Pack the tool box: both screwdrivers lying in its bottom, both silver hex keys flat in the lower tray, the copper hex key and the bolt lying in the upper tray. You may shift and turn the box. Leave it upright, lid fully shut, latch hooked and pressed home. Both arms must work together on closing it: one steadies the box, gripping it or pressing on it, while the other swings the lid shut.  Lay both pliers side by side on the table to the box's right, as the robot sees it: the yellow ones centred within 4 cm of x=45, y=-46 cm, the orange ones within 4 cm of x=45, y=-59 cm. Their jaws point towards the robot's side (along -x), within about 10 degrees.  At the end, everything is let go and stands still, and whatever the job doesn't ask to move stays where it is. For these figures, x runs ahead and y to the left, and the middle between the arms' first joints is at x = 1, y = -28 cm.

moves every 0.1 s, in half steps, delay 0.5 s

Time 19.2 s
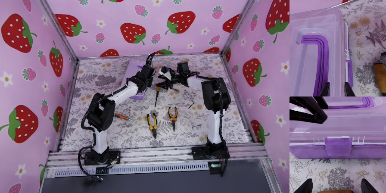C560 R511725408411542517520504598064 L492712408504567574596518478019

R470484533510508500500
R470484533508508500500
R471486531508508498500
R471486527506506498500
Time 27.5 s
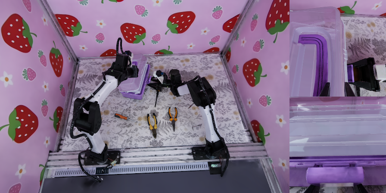C560 R497730412404516522523502597045 L478695411545563564589459478019

L429468519487494443490
L427474519487494443490
L427480519487494443490
L427484521487494443490
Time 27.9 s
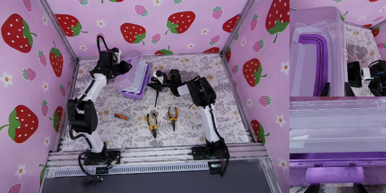C560 R497730412404517522522502597045 L469690413559553561576437482019

L429490521487494443490
L429496521486494445490
L433502521486494445490
L435506521484496445490
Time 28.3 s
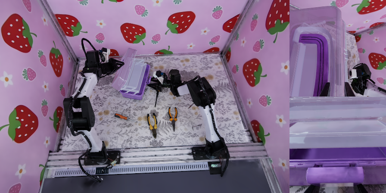C560 R497731412404517522522502597045 L457688415573537558553416488019

L447506518488496455490
L459502516490496465490
L477496511493496478490
L490492510495496488490
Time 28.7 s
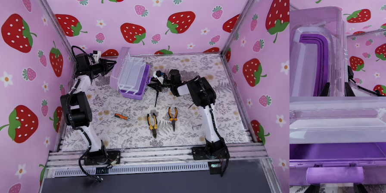C560 R497731412404517522522502597045 L446689417580519557528404493019

L496490508494496492490
L496490508496494494490
L496490508496494496490
L496488508496494496490
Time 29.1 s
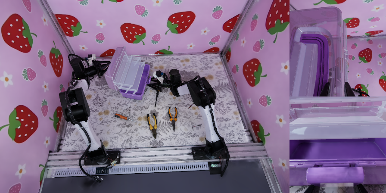C560 R497731412404517522522502597045 L439691419583506556509400498019

L498488508496496498490
L498488506
L498488506
L498488504
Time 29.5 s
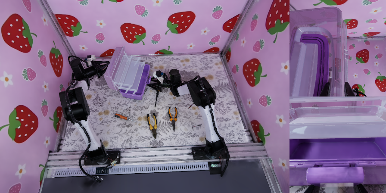C560 R497731412404517522522502597045 L439691419582505557507400499019

L500488504
L500488504
L500490502
L500490502
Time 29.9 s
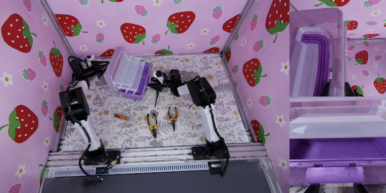C560 R497731412404517522523502597045 L438691419582505557506400501019

L500490500
L500490500
L500490500
L500490500
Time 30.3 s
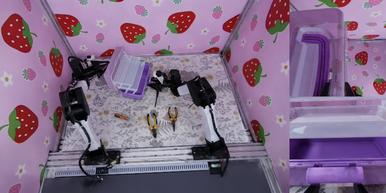C560 R497730412404517522523502597045 L438691420581506558506400502019

L502490500
L500490500
L500490500
L500492500
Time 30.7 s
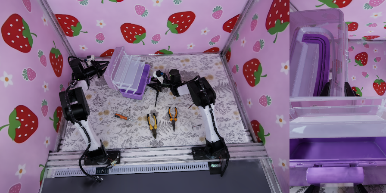C560 R497731412404517522523502597045 L438691420581506558506400503019

L500492500
L500492500506500500540
L500492500506500500540
L502490498508502502528
L506492492510506504500
L506494490510508504500
L506494490510506504500
L506494490508506502500
L506496490506506502500
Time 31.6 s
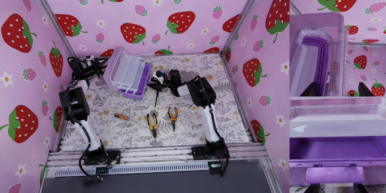C560 R497731412404517523523501597045 L437691421579507561504400506058

L502500492494504494500
L498502494483502487500
L492506498461500472500
L486508499444498459500
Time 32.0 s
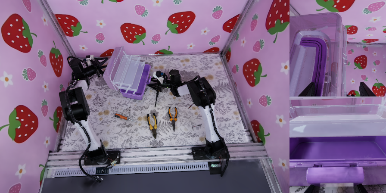C560 R497731412404517523523501597045 L437691421579506561505400503059

L482508501432498451500
L482510503426498447500
L478516493432498453500
L477526483440496459500
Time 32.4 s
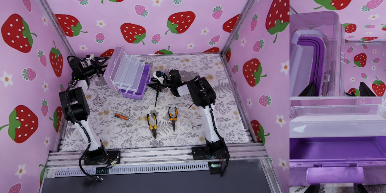C560 R497731412404517523523501597045 L438690420581505559502400505059

L475540467451496468500
L474552453461496476500
L476562445475498485500
L487570443484500491500
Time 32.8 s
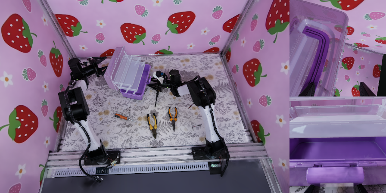C560 R497731412404517523523501597045 L436688419581504558482407532059

L492568446513502513500
L495562444537504532500
L486562457556502553500
L477564469565500565500
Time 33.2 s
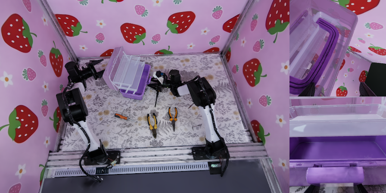C560 R497731412404517522523501597045 L432692415580504559472415544059

L469574481567496573500
L465586482565494575500
L464592488563490575500
L462594494563486575500
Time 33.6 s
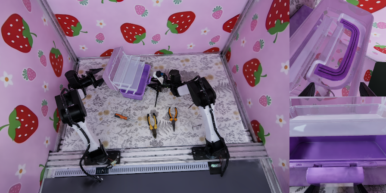C560 R497731411404517522523501597045 L431702407580506559478410538059

L462596498563484573500
L462598502565482575500
L466594502563484579500
L472582501560484585500
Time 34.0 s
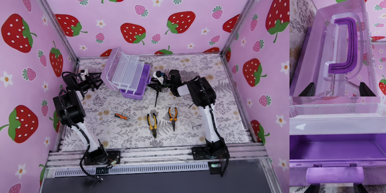C560 R497731411404517522523501597045 L426708405577510563513401500059

L478570499560484589500
L480568495558484591500
L495570482550490592500
L505568472544492596500
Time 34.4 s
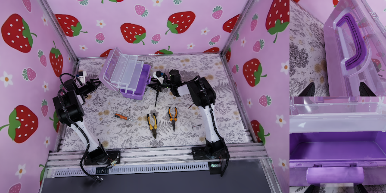C560 R497731411404517522523501597045 L421717405569514571547417470059

L513564473527496575500
L517554477513498557500
L513542487502500536500
L515542487495502524500
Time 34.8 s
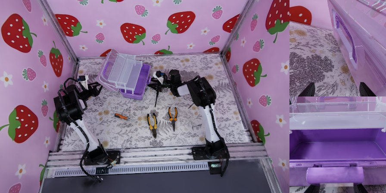C560 R497731411404518522523501597045 L417725404556517581580462453059

L509538484489500514500
L503536480488496507500
L491530478490490502500
L479522475490484500500
